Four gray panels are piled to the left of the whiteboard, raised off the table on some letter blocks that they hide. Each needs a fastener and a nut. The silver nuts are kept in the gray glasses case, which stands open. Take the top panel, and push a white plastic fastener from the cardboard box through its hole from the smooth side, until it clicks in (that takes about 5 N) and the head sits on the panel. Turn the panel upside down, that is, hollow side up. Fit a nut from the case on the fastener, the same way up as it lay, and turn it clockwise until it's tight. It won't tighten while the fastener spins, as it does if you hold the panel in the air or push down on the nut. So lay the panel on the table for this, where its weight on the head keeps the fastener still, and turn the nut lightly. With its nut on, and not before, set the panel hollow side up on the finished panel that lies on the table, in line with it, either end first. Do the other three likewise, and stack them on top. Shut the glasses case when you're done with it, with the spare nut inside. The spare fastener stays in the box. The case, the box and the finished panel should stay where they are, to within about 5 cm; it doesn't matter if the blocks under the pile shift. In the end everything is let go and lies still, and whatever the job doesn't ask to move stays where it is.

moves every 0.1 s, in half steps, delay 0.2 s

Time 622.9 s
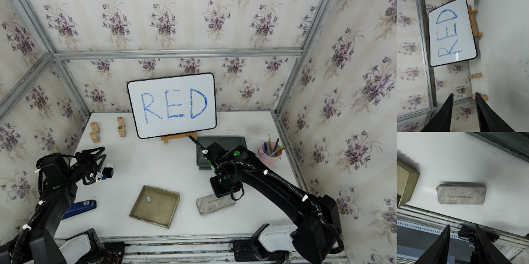C549 R520685327495600506594503534040 L403671365538528588491596474034

hold
hold
hold
hold
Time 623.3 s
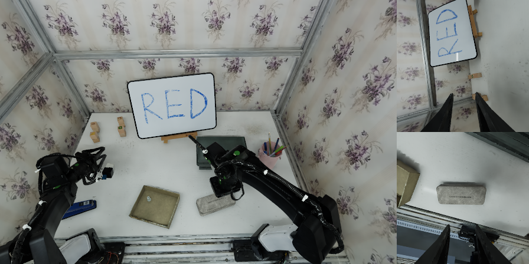C549 R520684328495600506594503534040 L403671365538528588491596474034

hold
hold
hold
hold
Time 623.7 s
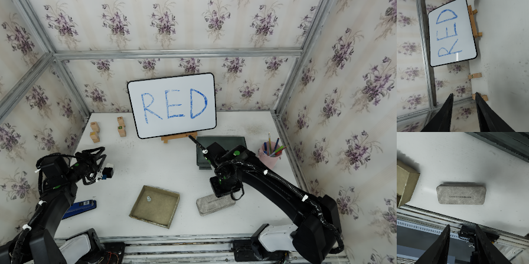C549 R520684328495600506594503534040 L403671365538528588491596474034

done
